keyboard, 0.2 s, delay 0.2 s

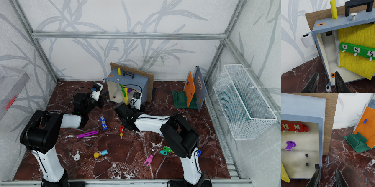R 22 745 564, 40 29 87, 92 -11 -38, 23. L -205 730 633, 46 14 88, 86 17 -48, 29. Camera 902, 1 76 65, 100 -2 0

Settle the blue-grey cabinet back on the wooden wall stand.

L> d3 w5 l1 x1
